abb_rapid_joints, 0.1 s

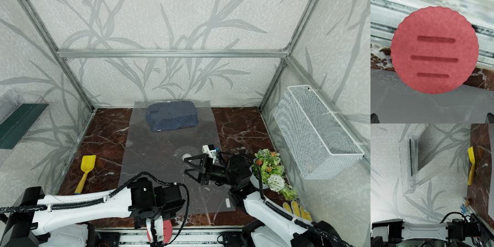R joints 23 64 18 45 -52 90, 219 -66 217, 25 97 -1, -2 -1 -100, 94. L joints -73 89 66 -66 -1 91, 76 50 101, 0 1 -100, -25 97 0, 94. Camera -51 -59 800, 64 0 -77, 0 -100 0
T_ROB_R: MoveAbsJ [23.1,64.2,18.2,45.0,-52.4,90.0], vmax, fine, tool0;
T_ROB_R: g_MoveTo 93.9;
T_ROB_L: MoveAbsJ [-73.0,89.0,66.1,-66.5,-1.3,91.5], vmax, fine, tool0;
T_ROB_L: g_MoveTo 94.4;

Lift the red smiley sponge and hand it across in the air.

T_ROB_R: g_MoveTo 95.0;
T_ROB_L: MoveAbsJ [-72.6,90.3,61.2,-59.1,-1.4,91.9], vmax, fine, tool0;
T_ROB_L: g_MoveTo 95.0;
